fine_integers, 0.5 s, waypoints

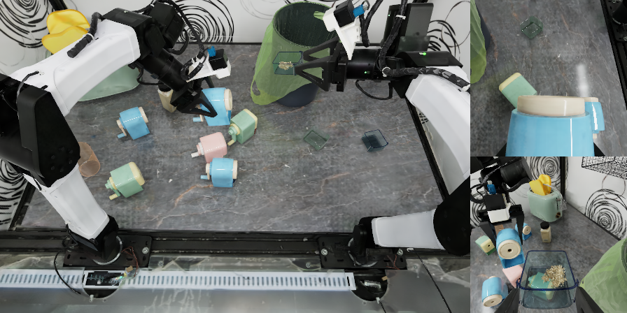R 330 -145 292, 35 89 -28, 91 -40 -12, 53. L 299 55 196, -11 -68 -72, -99 4 11, 57. Camera -129 -1 703, 49 0 -87, 1 -100 0
33045,-14511,29199,-17709,-10463,-12094,5318,29926,5511,19641,17405,-17425,5809,5677

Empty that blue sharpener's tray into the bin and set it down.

37814,-16752,32622,-19059,-8288,-11646,4960,30463,9167,18531,20145,-15559,7153,4030
